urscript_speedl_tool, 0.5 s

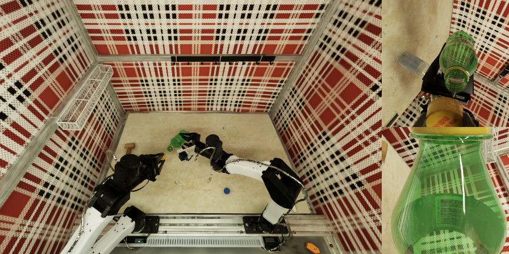R -47 648 453, -85 8 51, 10 -95 31, 55. L -126 600 320, 49 42 76, -5 -86 51, 29. Camera 883, 0 77 63, 100 0 0

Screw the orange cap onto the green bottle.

speedl(in_tool([0.005, -0.002, -0.001, -0.01, 0.00, -0.01]), a=5) # right
rq_move(213) # right
speedl(in_tool([0.001, 0.005, -0.003, -0.03, 0.00, -0.01]), a=5) # left
rq_move(255) # left
